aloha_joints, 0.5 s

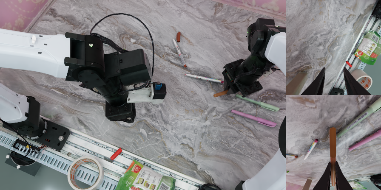R joints 14 106 75 -59 -8 57, 316 -199 63, -4 13 -99, -69 -72 -7, 10. L joints -61 81 58 -52 7 2, 121 43 109, 2 -29 -96, -89 -43 11, 41. Camera -84 -78 703, 40 16 -90, 38 -93 0
[-1.060, 1.414, 1.009, -0.900, 0.128, 0.039, 0.45, 0.241, 1.842, 1.314, -1.035, -0.139, 1.002, 0.11]

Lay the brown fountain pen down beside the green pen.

[-1.441, 1.567, 1.052, -1.059, 0.005, -1.079, 0.46, 0.134, 2.104, 1.608, -1.108, 0.239, 1.664, 0.00]
